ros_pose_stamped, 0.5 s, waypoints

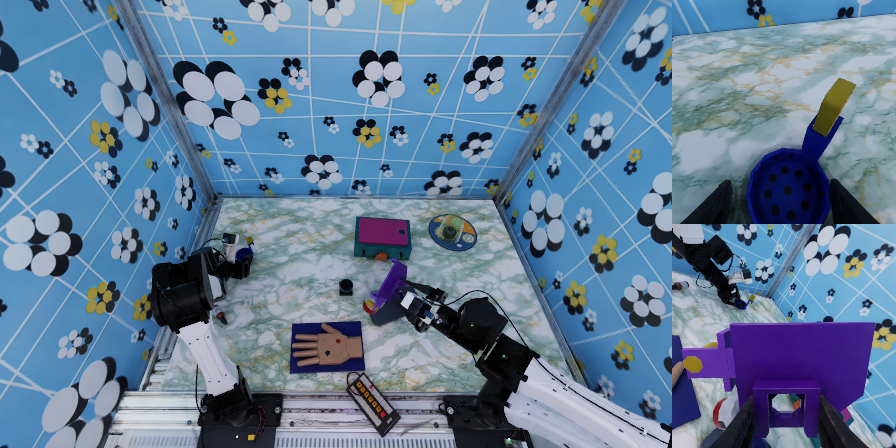R 213 -85 233, 67 73 -14, 66 -51 55, 44. L 451 397 21, 85 -19 -49, -22 -98 0, 69. Camera -119 67 883, 64 0 -77, 1 -100 0
right_pose: {position: {x: 0.2134, y: -0.0851, z: 0.2332}, orientation: {x: -0.571, y: -0.491, z: -0.653, w: 0.076}}
right_gripper: {position: 0.0436}
left_pose: {position: {x: 0.4510, y: 0.3972, z: 0.0209}, orientation: {x: 0.857, y: -0.093, z: 0.504, w: 0.057}}
left_gripper: {position: 0.0688}

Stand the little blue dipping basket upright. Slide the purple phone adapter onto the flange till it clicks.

right_pose: {position: {x: 0.2087, y: -0.0794, z: 0.2570}, orientation: {x: -0.533, y: -0.478, z: -0.691, w: 0.096}}
right_gripper: {position: 0.0368}
left_pose: {position: {x: 0.4510, y: 0.3973, z: 0.0209}, orientation: {x: 0.857, y: -0.093, z: 0.504, w: 0.057}}
left_gripper: {position: 0.0700}
